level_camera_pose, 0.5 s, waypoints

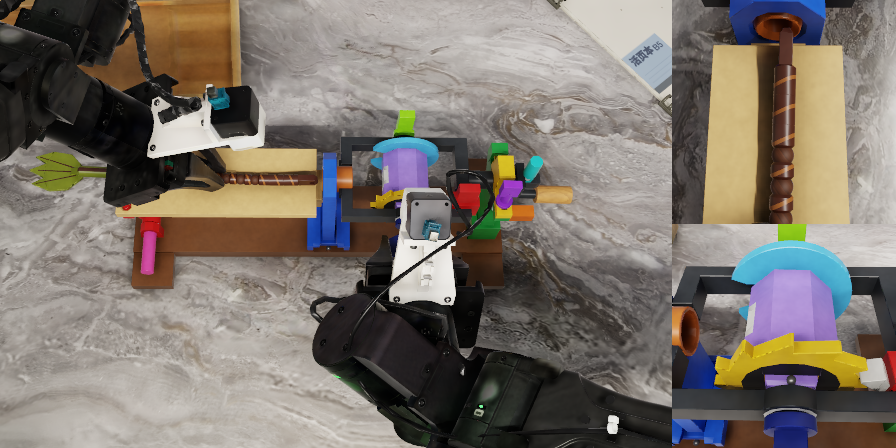R 81 725 259, -2 51 86, 100 2 1, 35. L -93 708 323, 61 79 0, -1 1 -100, 9. Camera 834, 2 93 36, 100 -3 0
R520681315498551586600502501035 L477677331561579500499501400009

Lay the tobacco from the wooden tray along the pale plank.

R520681315498551586600502502000 L477677331558582501501501400000
